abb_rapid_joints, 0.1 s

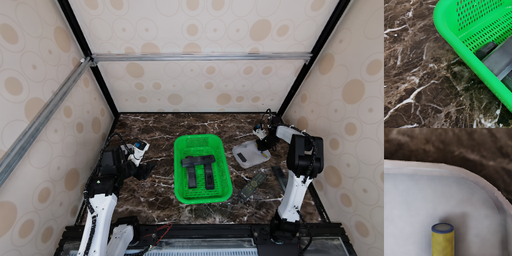R joints -9 123 86 -42 -7 -29, 444 -355 16, 22 8 -97, 35 -94 0, 9. L joints 7 45 44 -41 32 27, 248 245 223, 68 -46 -57, -56 -83 0, 72. Camera -129 65 881, 65 -1 -76, -1 -100 1
T_ROB_R: MoveAbsJ [-9.0,122.5,86.4,-41.7,-6.5,-28.7], vmax, fine, tool0;
T_ROB_R: g_MoveTo 9.3;
T_ROB_L: MoveAbsJ [6.7,45.5,43.7,-41.2,32.0,26.8], vmax, fine, tool0;
T_ROB_L: g_MoveTo 71.9;

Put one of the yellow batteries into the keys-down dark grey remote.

T_ROB_R: MoveAbsJ [-9.1,120.5,88.8,-45.7,-6.5,-28.8], vmax, fine, tool0;
T_ROB_R: g_MoveTo 0.0;
T_ROB_L: g_MoveTo 72.7;
